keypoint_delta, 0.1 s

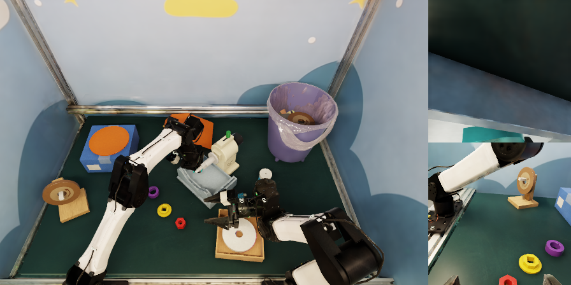R -5 720 332, -100 7 -4, -5 -8 100, 60. L -49 853 581, 31 95 1, 24 -8 97, 29. Camera 882, 1 76 64, 100 -2 0

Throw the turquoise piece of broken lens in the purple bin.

R500497502499501499501498508 L488470502497500483510497540
